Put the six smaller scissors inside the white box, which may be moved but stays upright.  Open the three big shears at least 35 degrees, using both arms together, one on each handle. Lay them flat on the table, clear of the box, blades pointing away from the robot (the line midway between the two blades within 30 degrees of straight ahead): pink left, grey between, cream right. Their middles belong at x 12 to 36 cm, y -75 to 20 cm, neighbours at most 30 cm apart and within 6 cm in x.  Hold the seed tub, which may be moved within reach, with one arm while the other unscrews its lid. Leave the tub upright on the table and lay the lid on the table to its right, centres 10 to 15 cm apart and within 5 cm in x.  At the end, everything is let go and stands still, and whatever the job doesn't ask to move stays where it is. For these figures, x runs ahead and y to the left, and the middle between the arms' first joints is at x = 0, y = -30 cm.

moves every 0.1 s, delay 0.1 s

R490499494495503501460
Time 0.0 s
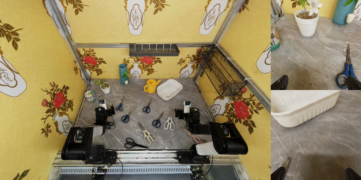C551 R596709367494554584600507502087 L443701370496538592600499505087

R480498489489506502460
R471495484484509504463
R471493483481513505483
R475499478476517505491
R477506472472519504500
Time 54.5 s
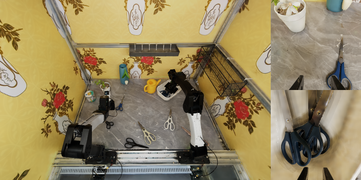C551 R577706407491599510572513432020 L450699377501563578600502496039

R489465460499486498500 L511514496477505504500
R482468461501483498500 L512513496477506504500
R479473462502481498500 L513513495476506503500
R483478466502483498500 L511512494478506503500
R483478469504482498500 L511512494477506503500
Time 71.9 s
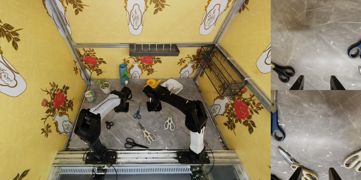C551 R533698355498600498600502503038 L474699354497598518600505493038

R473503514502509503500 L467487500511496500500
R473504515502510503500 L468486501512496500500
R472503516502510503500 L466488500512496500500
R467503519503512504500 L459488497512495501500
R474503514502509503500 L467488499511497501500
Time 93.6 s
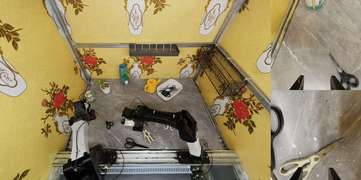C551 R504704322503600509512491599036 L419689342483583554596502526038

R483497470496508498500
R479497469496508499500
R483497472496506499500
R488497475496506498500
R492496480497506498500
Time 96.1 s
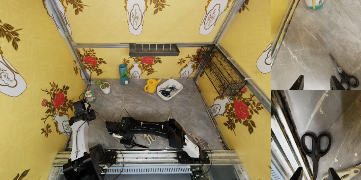C551 R488704301504600498524501597036 L419689342483583554596502527038

hold
R501516500
R502527500
R504531499500499499500
R500529500
R496524501
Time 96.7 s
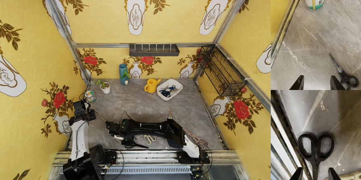C551 R491710301507600498524501597036 L419689342483583554596502527038

R496524501501499503500
R498520500
R499516500
R498514500
R499514500
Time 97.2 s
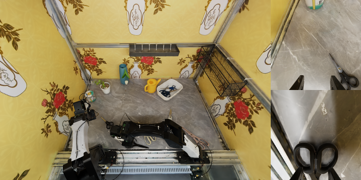C551 R490717301505600498524501597036 L419689342483583554596502527038

R501515500
R502515500
R501515500
R501513500
R502512500
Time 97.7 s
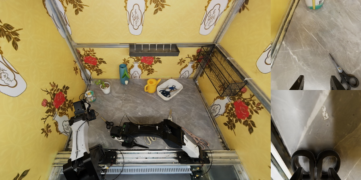C551 R489720301504600498524501597036 L419689342483583554596502527038

R503510500
R503508500
R503507500
R503506500
R503506499
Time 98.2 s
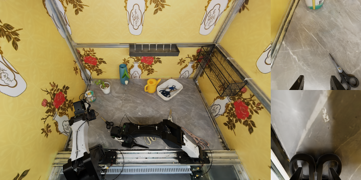C551 R489721301504600499524501597036 L419689342483583554596502527038

R503505499
R501502500
hold
hold
hold
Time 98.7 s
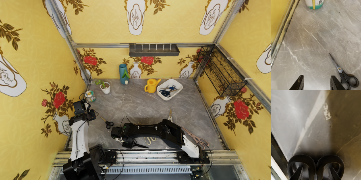C551 R490723301504600498524501597036 L419689342483583554596502527038

R500500500500499500464
R500500500500499500464
R500500500500500500484
R500500501500500500483
R500500500500500500483
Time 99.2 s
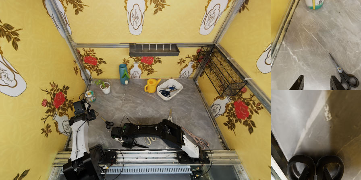C551 R490723301504600499523500597018 L419689342483583554596502527038

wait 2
R500491500
R500482501
R500466501
R498450501
R497437501
R500431500
R504446499
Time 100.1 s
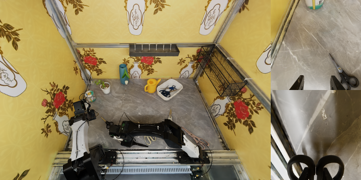C551 R488713301504600499523500597018 L419689342483583554596502527038

R508462499
R510475498
R506478499
R502478500
R500478500501500503490
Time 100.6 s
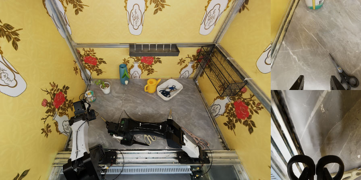C551 R489707301507600498523500597018 L419689342483583554596502527038

R499479501501500504490
R498482501501500504490
R499490500
R499498500
R499504500
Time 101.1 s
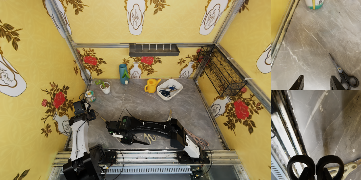C551 R489700301503600499523500597018 L419689342483583554596502527038

R500505500
R499505500
R499505500
R499505500
R499505500
R499505500
R499505500
R499505500
R508504512501498499490
R518503524502497499490
R523502528502496499490
R528496535503496499490
